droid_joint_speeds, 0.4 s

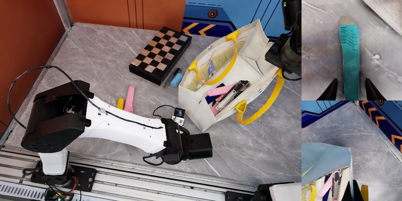R joints 13 82 91 -71 24 42, 332 -299 281, 53 -31 -79, -55 -83 -5, 4. L joints -77 107 67 -40 -28 -69, 158 -26 32, 50 -3 -87, -10 -100 -2, 46. Camera -120 3 687, 55 9 -83, 16 -99 0

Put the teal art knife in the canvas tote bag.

[0.00, 0.00, 0.00, 0.00, 0.00, 0.00, 1.00, 0.04, 0.06, -0.03, 0.11, 0.01, 0.04, 0.52]
